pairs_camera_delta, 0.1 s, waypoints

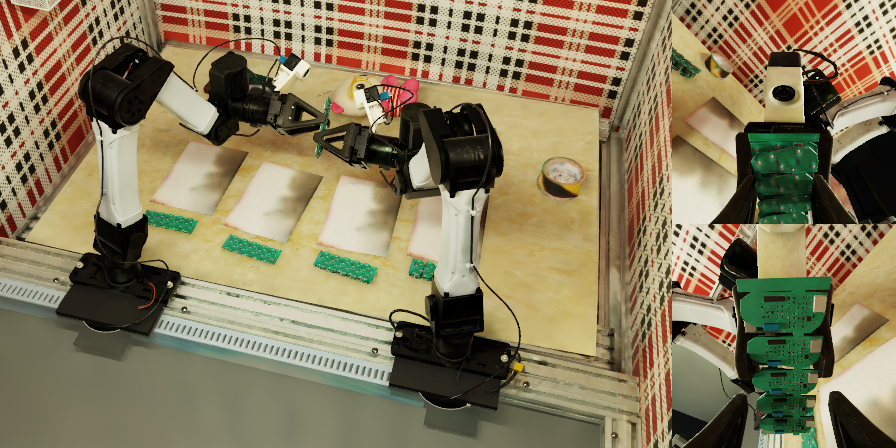R -21 -155 1351, -97 -18 19, 18 8 98, 58. L -30 -195 1355, 97 19 -17, -16 -8 -98, 36. Camera 1068, 0 -68 -73

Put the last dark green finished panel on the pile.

R: position x=+0 y=+0 z=+0 rotation rx=-0.1 ry=-0.3 rz=+0.0 grip=-10 | L: position x=+0 y=+0 z=+0 rotation rx=+0.2 ry=-0.8 rz=+0.3 grip=-8
